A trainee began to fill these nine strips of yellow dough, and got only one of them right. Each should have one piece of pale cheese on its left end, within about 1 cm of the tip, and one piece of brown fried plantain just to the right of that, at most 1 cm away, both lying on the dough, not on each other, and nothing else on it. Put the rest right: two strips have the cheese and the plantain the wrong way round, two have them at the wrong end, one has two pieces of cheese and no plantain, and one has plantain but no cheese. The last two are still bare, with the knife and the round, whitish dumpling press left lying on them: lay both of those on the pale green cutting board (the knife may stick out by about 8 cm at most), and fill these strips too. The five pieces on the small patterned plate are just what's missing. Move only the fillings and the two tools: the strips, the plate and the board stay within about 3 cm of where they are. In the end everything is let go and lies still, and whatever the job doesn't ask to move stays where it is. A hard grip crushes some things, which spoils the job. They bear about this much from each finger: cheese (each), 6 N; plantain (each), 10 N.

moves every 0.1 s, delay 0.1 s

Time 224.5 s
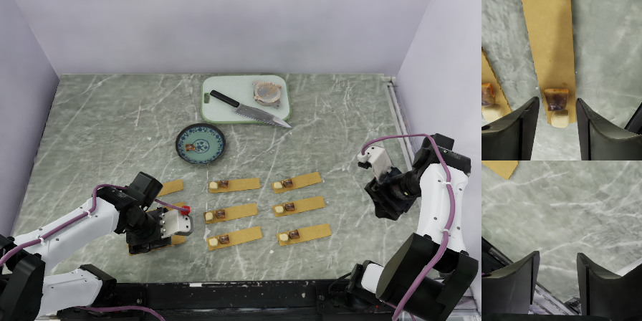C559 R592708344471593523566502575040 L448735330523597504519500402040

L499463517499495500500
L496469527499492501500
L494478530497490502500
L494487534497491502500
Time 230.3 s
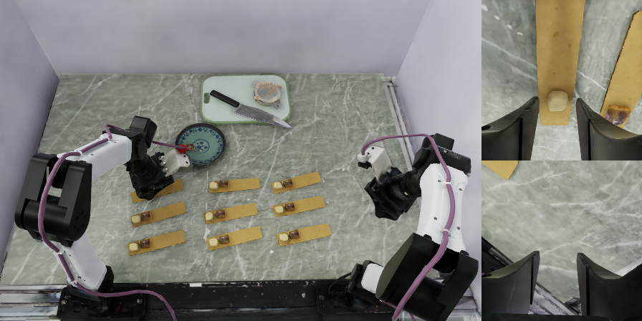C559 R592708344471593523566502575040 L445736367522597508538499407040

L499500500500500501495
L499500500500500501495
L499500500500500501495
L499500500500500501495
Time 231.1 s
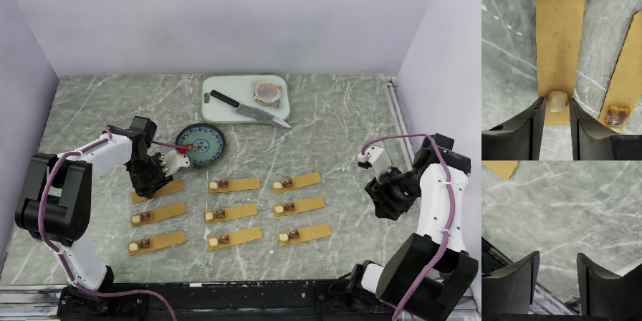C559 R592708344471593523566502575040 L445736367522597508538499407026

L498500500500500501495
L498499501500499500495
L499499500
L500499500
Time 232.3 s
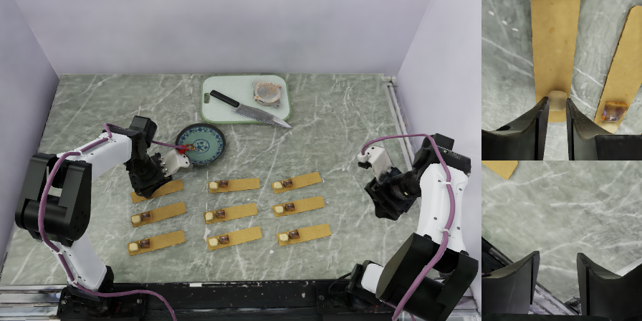C559 R592708344471593523566502575040 L445734366521598506537497407020

L483473500503507499500
L478486495502507499500
L479492494501507499500
L487494494501507499500
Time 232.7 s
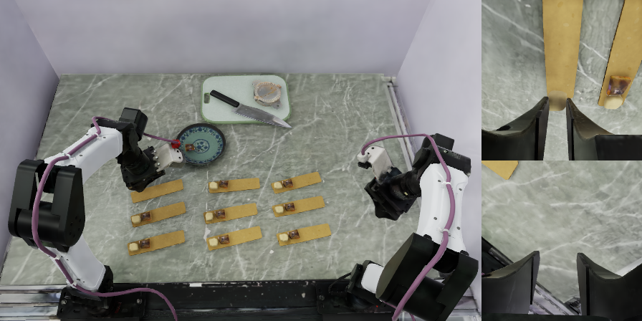C559 R592708344471593523566502575040 L440728367521598506534499406020

L495498494501506498500
L499502494501504498500
L500505495501502498500
L501505498501501498500
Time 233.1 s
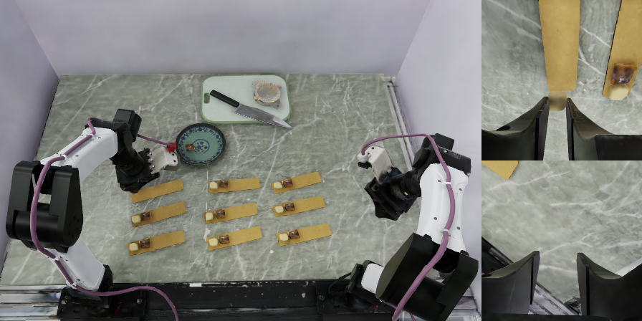C559 R592708344471593523566502575040 L437729366520598504530498404020

L501505501502501497500
L501505503503501497500
L501504502503501497500
L502503502502500497500
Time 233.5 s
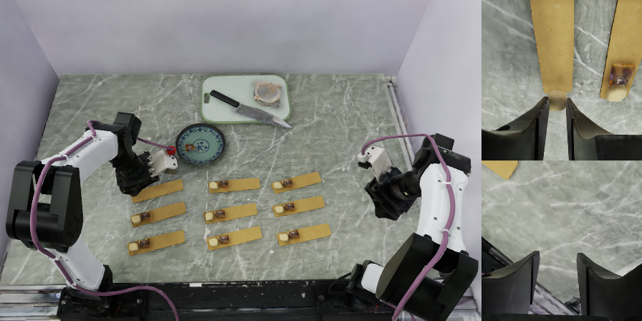C559 R592708344471593523566502575040 L437730365520598504529498404020

L502500503502500497500
L502500503502500497500
L502500502502500497500
L502500502502500497500
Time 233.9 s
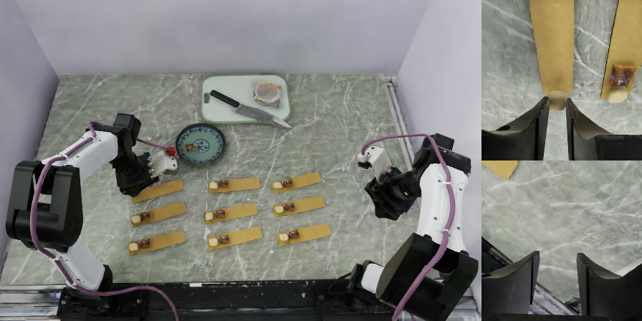C559 R592708344471593523566502575040 L437731365520598504529498404020

L502500501
L503499501
L502498501
L502498501
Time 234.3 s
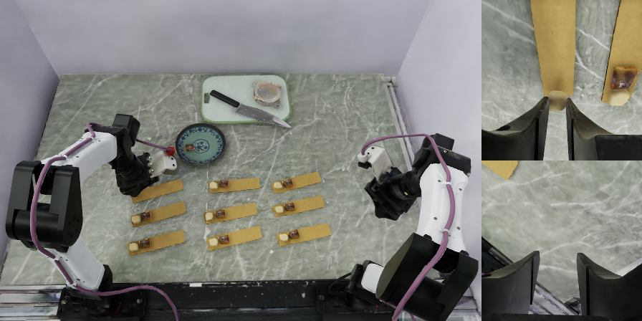C559 R592708344471593523566502575040 L437731365523597505529498404020

L501498500
L500498500
L500498500
hold
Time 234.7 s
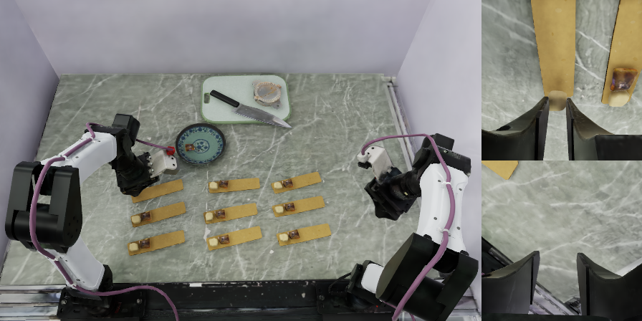C559 R592708344471593523566502575040 L438731365523597506529499404020

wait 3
L500503499
L500506499
L500509499
L500511500
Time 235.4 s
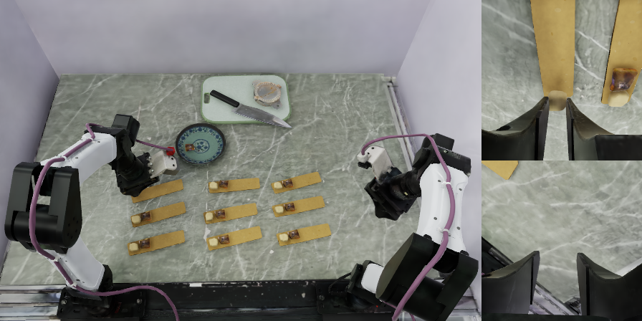C559 R592708344471593523566502575040 L438732365523597506529499404020

L500512502
L500512502
L500510501
L500508501
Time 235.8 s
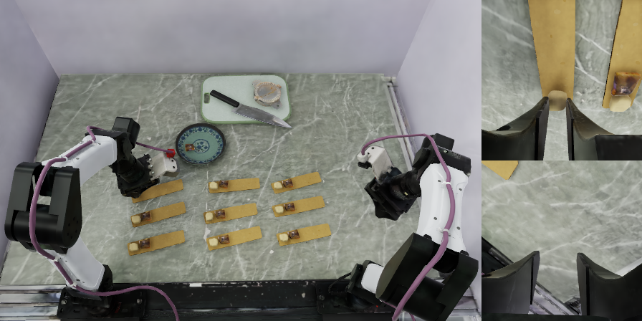C559 R592708344471593523566502575040 L438733365523597507529500404020

L500508500
L500507500
L500507499
L500507499
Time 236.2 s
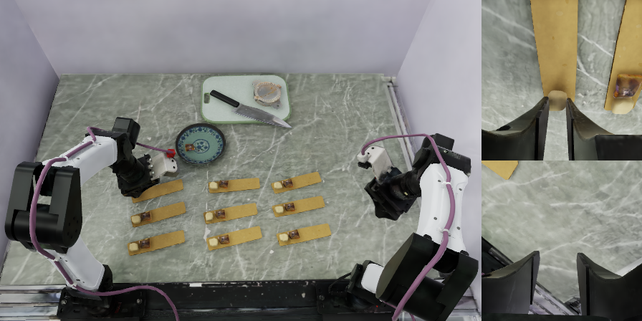C559 R592708344471593523566502575040 L438734365523597507529500404020

L500504499
L500502499
hold
hold
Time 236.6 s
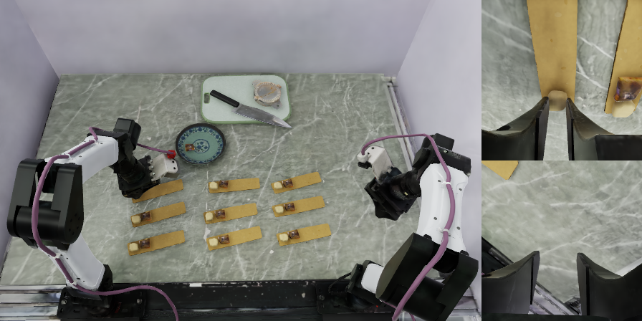C559 R592708344471593523566502575040 L438735365523597506529499404020

hold
L500500500500500501521
L500500500500500501521
L499500500500500501516
hold
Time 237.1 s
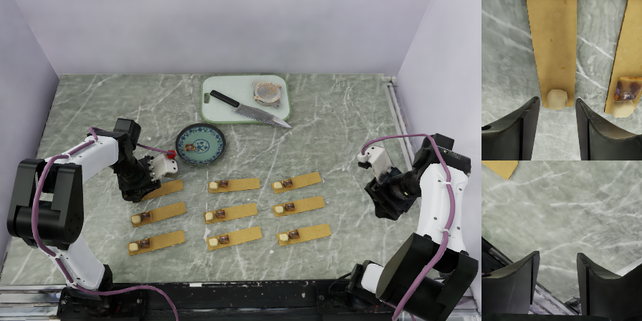C559 R592708344471593523566502575040 L438735365523597506529499404040

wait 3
L499493500
L499486500
L500473501
L501459503501500499500
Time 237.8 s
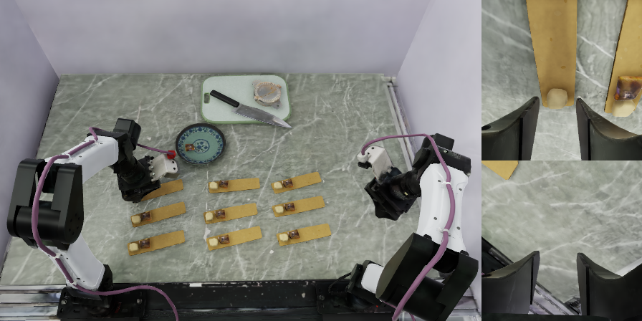C559 R592708344471593523566502575040 L437735365523597505529498404040

L510454516502502497500
L519456525503503495500
L526464528502504494500
L532479528500505493500
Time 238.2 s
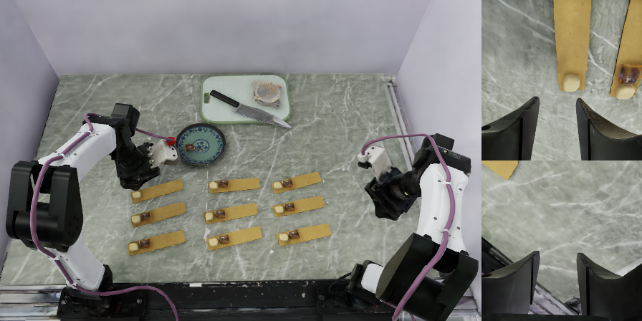C559 R592708344471593523566502575040 L440723373524597510527503404040

L535490527497504492500
L536494529498504492500
L529493522499502492500
L530491523500502492500
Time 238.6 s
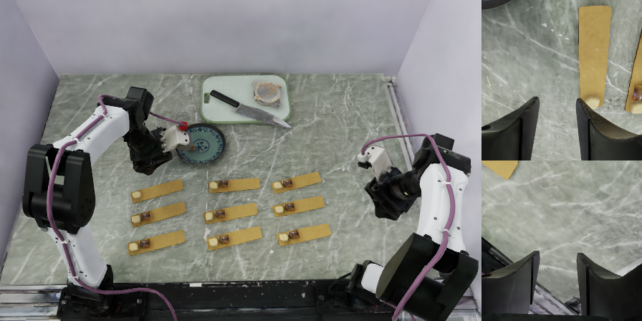C559 R592708344471593523566502575040 L447723381527596507523501403040

L531490526500502492500
L537490535501503491500
L531492526500503492500
L531494523500503492500
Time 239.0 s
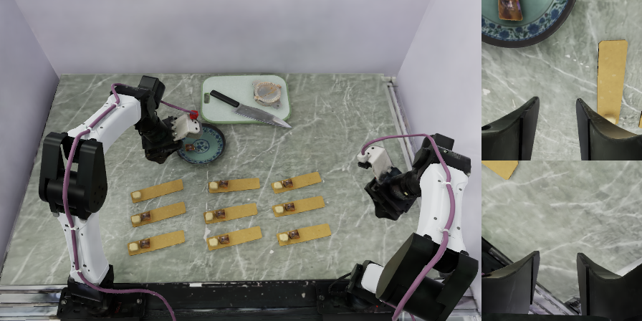C559 R592708344471593523566502575040 L455723390532595508520501402040

L531493523499503492500
L535493530500503491500
L531494524500503492500
L527497517499503492500
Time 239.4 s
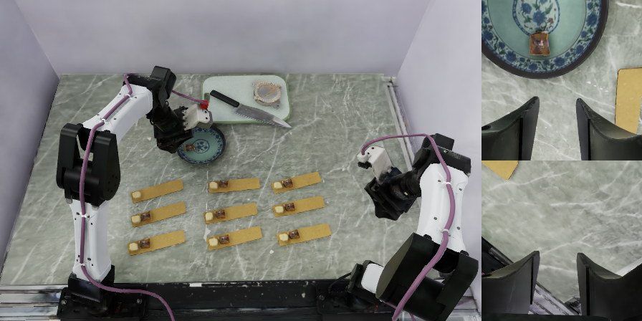C559 R592708344471593523566502575040 L462723399536593508517501402040

L523498512498502493500
L523497514499502493500
L522498513499502493500
L519497508499502494500
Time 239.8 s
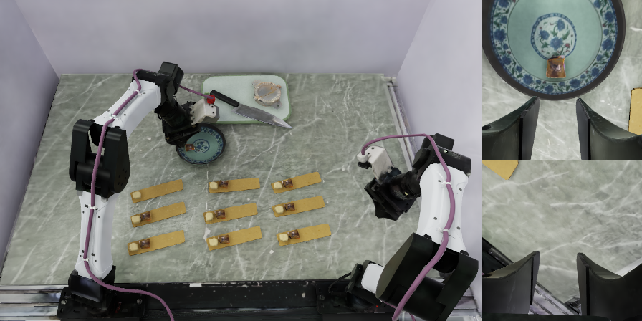C559 R592708344471593523566502575040 L467725404539592507516500401040

L515497504500502494500
L512498501500501495500
L511499500500501495500
L510503499499501496500
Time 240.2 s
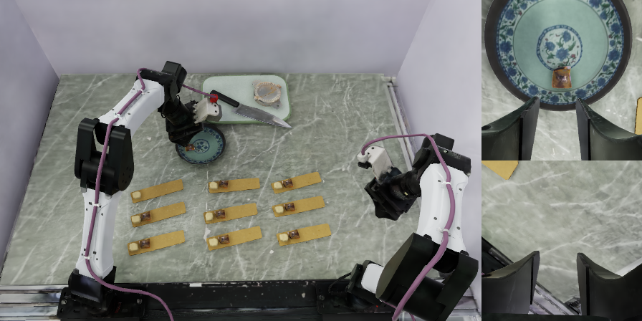C559 R592708344471593523566502575040 L469727406540591506515500401040

L510506499499501496500
L509507498499501496500
L509506498499501496500
L509503498499501496500
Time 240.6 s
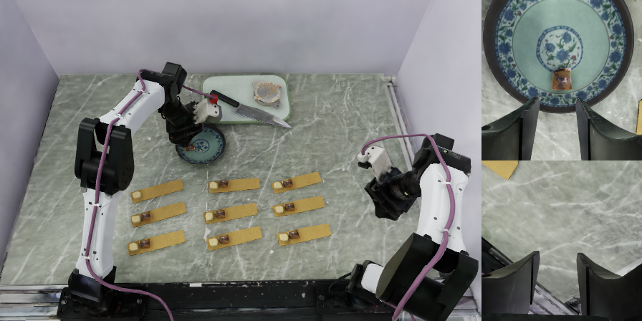C559 R592708344471593523566502575040 L469728406540591506515500401040

L510500500500501496500
L510500499500501496500
L510500499499501496500
L508500499499501496500
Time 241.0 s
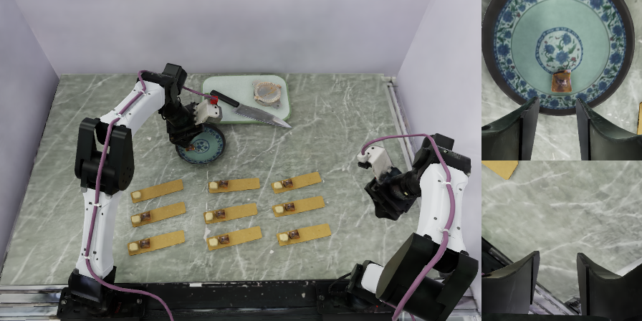C559 R592708344471593523566502575040 L469729406541591506515500401040

L506499499
L503499500
L501498501
L500498501
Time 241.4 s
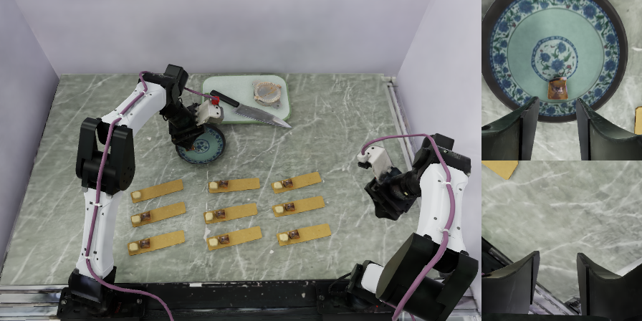C559 R592708344471593523566502575040 L471729405544590504514498401040

L499498501
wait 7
L500504501
L500507501
L500510501
L500513500
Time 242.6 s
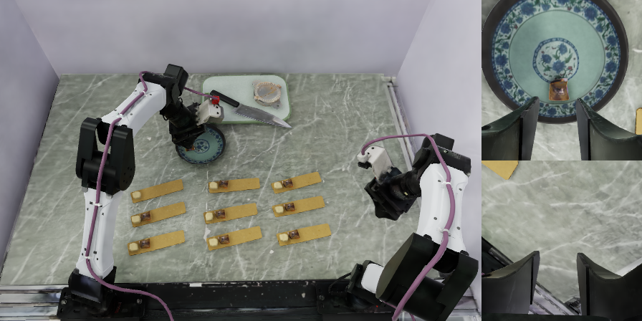C559 R592708344471593523566502575040 L471729406544590505514499401040

L499516498
L499518498
L499518498
L499516498
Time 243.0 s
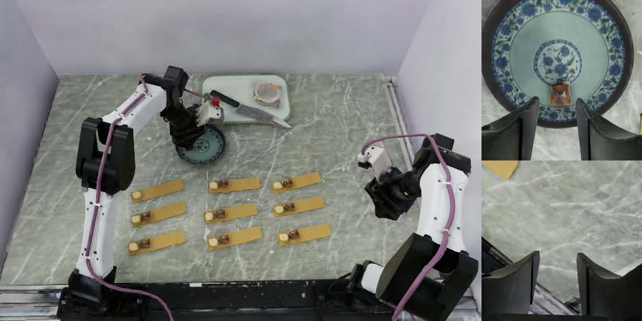C559 R592708344471593523566502575040 L471731406544589506514500401040

L499513497
L499511497
L499510497
L499510497
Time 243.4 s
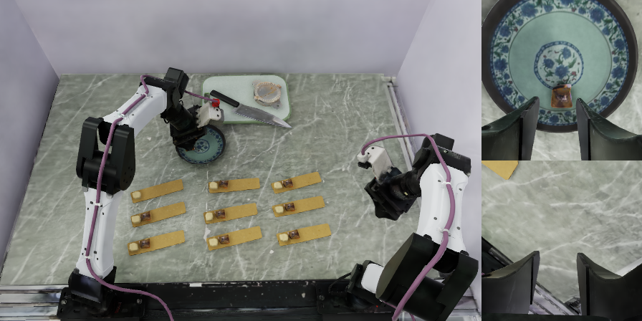C559 R592708344471593523566502575040 L472732406545589506514500401040

L499510496
L499509496
L499506497
L500502499
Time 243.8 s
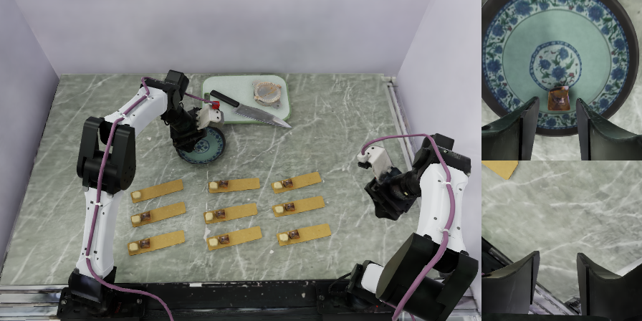C559 R592708344471593523566502575040 L471734405544590505514498401040

hold
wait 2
L500499500500500501495
L500499500500500501495
L500499500500500501495
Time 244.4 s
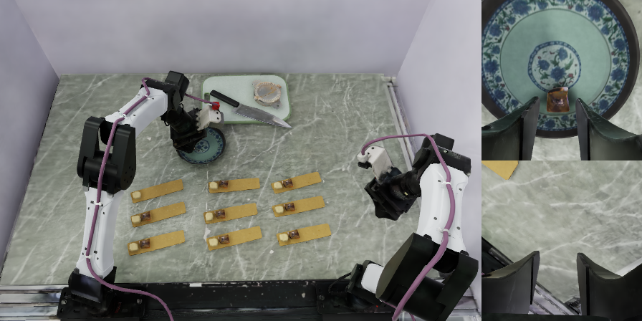C559 R592708344471593523566502575040 L471735405544590505514498401038

L499499501501500501495
L499499501501500501495
L498499501500500501495
L499499501500500501495
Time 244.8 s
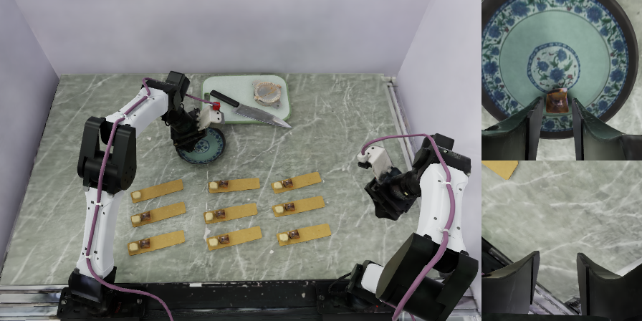C559 R592708344471593523566502575040 L472735405544590505514498401031

L499499501500500500495
L499499501500500500495
L500499501500500500495
L500499501500500500495
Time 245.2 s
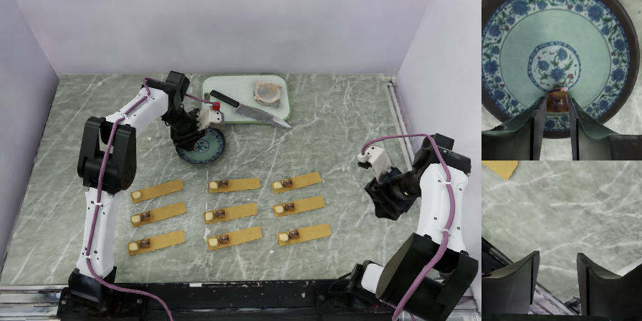C559 R592708344471593523566502575040 L471735405544590505514498401025

L500499501500500500495
hold
hold
hold
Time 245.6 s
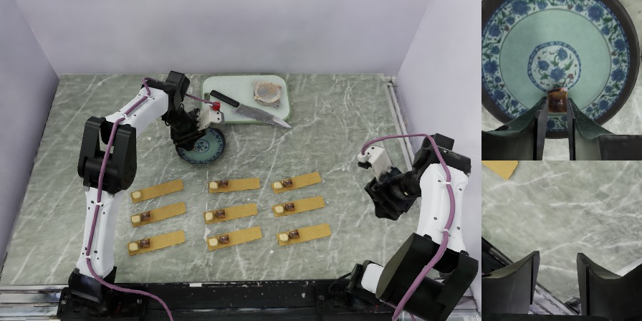C559 R592708344471593523566502575040 L471735405543590504514498401021

L500492500
L500486500
L500473500
L500462500
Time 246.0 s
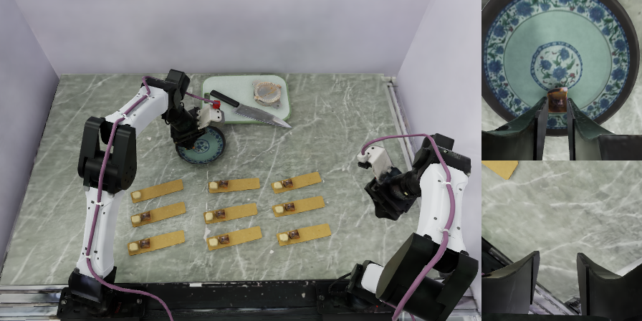C559 R592708344471593523566502575040 L472733406544590505514499401021

L490457485500499500500
L480457469500497500500
L472467456499496500500
L469471454500496500500
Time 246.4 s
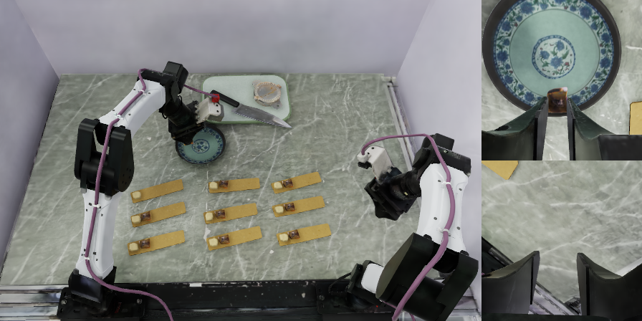C559 R592708344471593523566502575040 L469724400543590503514497401021

L469478463503496499500
L469489465503496499500
L471495466503496499500
L471495467504497499500
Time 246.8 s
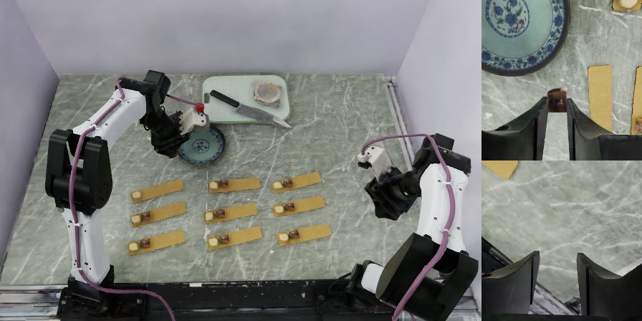C559 R592708344471593523566502575040 L461720388542591503519494402021

L479492479506498499500
L479495479507499499500
L479501477506499499500
L475507470505498499500
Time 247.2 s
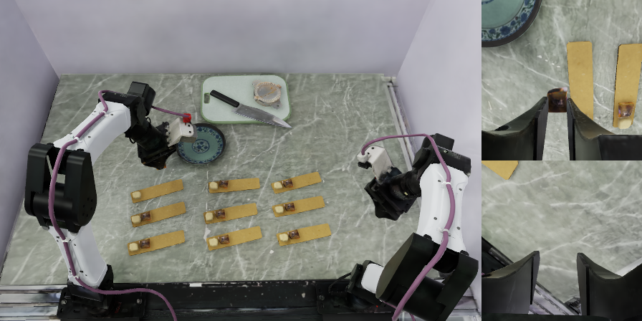C559 R592708344471593523566502575040 L454719379542591505522495403021

L479504477505498499500
L484506485506499499500
L489509490506500499500
L490514490505500499500
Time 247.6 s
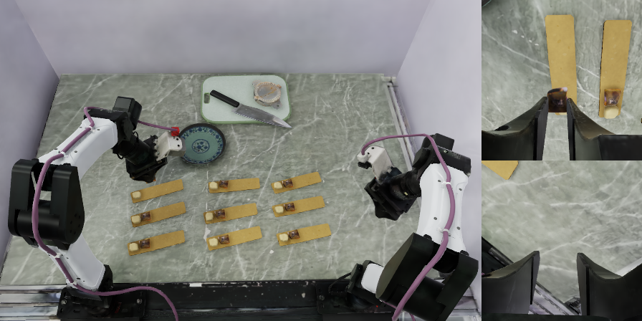C559 R592708344471593523566502575040 L448722370542591506525495403021

L490514490504500499500
L492509495505500499500
L495506499505500498500
L497506501505500498500
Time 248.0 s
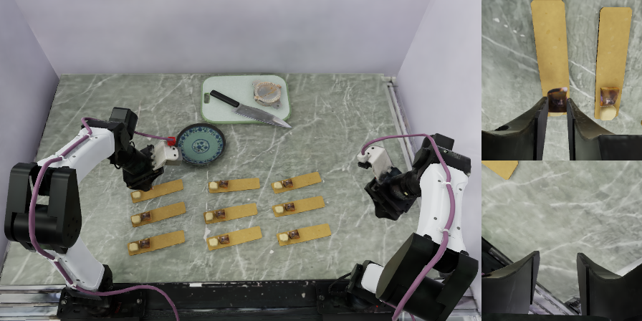C559 R592708344471593523566502575040 L446727367542591506526495403021

L498507501505501498500
L498508500504501499500
L499509499504501499500
L499509499503501499500
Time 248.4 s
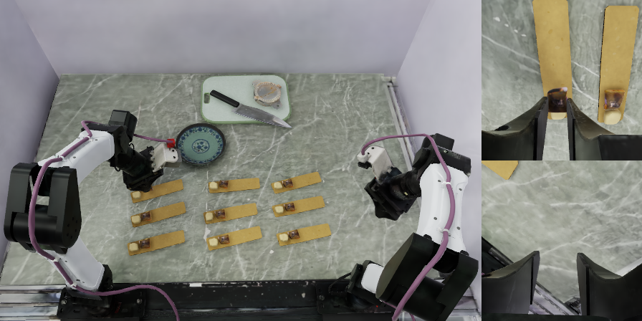C559 R592708344471593523566502575040 L446728368542591508526497403021

L499507498
L499505499
L499504498
L499504497
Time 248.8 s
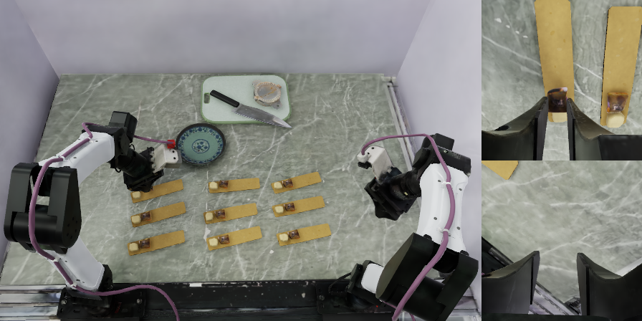C559 R592708344471593523566502575040 L446729368542590509526498403021

L498505497
L498505497
L499503497
hold
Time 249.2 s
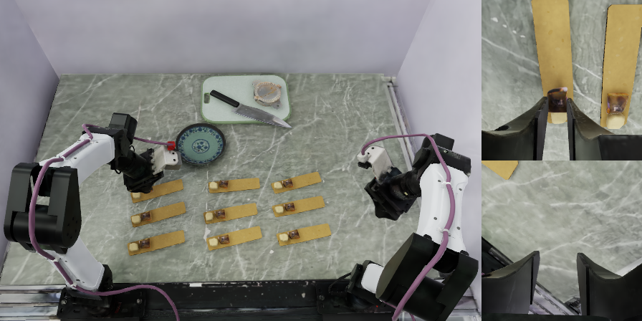C559 R592708344471593523566502575040 L445730367542590509525498403021

hold
L501497501
L501497501
L501497500
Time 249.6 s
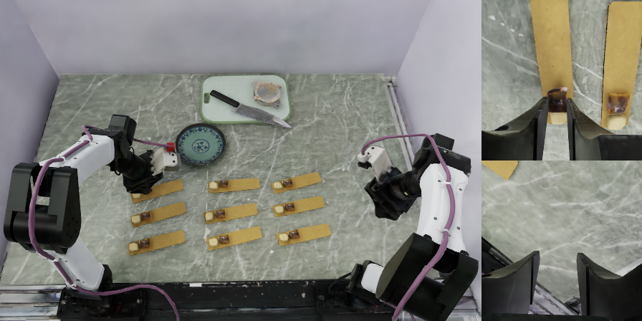C559 R592708344471593523566502575040 L445731367542590509525498403021

L501498499
hold
hold
hold
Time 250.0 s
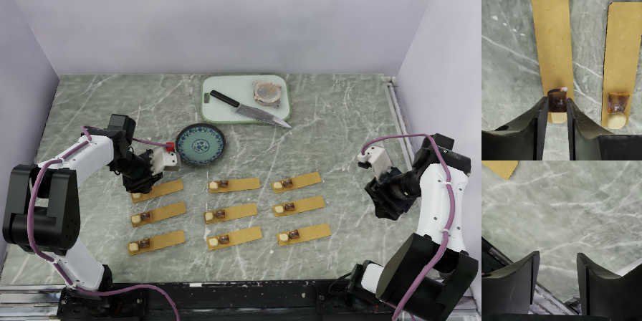C559 R592708344471593523566502575040 L445730367542590510525499403021

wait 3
L499504500
L499507499
L498510499
L498511500
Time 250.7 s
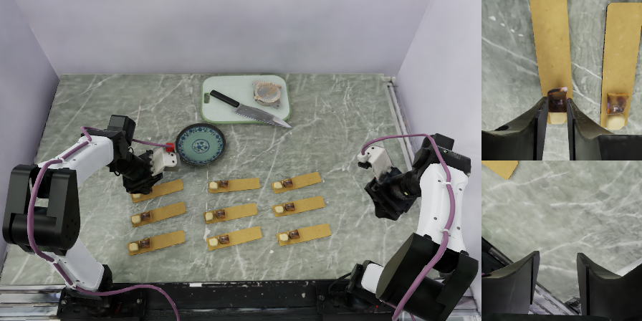C559 R592708344471593523566502575040 L445731367543590510525498403021

L498511502500499500500
L499512502
L499511502
L500509501
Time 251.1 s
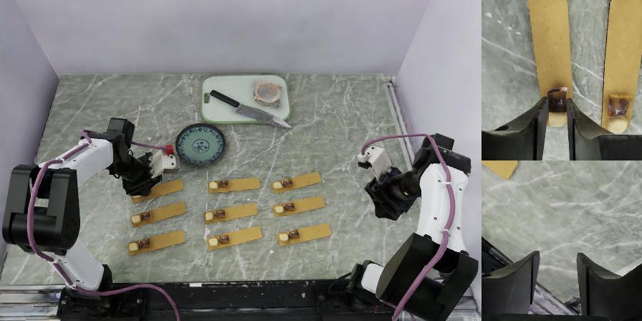C559 R592708344471593523566502575040 L445733367543590511525500403021

L500507501
L500507500
L500507500
L500507499
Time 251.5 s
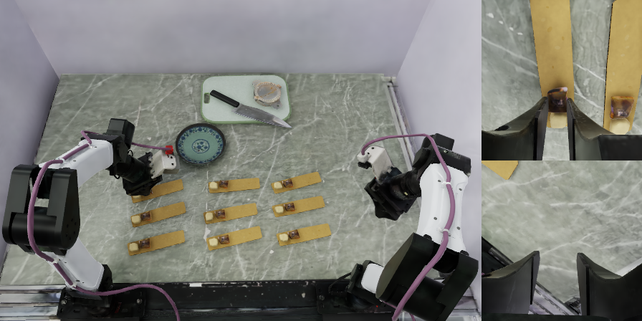C559 R592708344471593523566502575040 L445733367543590511525500403021

L500506499
L500504499
hold
hold
